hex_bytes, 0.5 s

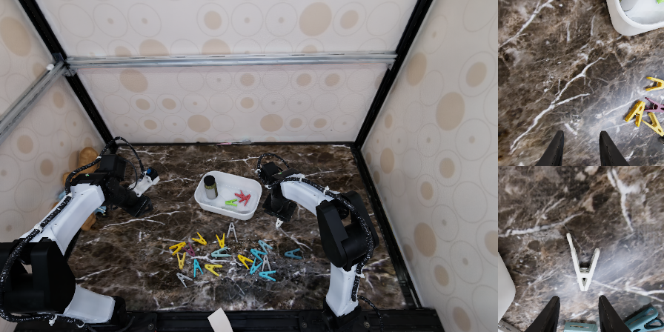R 102 822 458, 5 99 12, 87 2 -49, 39. L -345 739 448, 20 93 31, 83 1 -55, 33. Camera 883, 0 77 64, 100 0 0

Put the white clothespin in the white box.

7E28218FB7DD80C802918800800800800800800A28
